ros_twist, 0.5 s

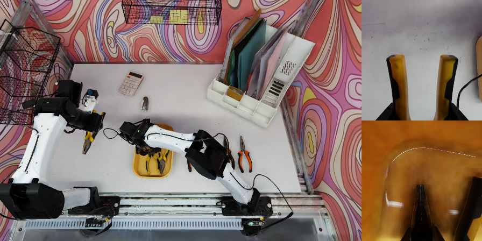R 237 93 17, 20 1 -98, 11 -99 1, 20. L 270 292 188, 28 -7 -96, -22 -98 1, 51. Camera -110 -45 933, 47 0 -88, 0 -100 0

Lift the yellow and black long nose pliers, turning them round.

right_twist: {linear: {x: 0.023, y: -0.012, z: 0.189}, angular: {x: 0.13, y: 0.02, z: -0.08}}
right_gripper: {position: 0.000}
left_twist: {linear: {x: 0.000, y: 0.000, z: 0.000}, angular: {x: 0.00, y: 0.00, z: 0.00}}
left_gripper: {position: 0.011}
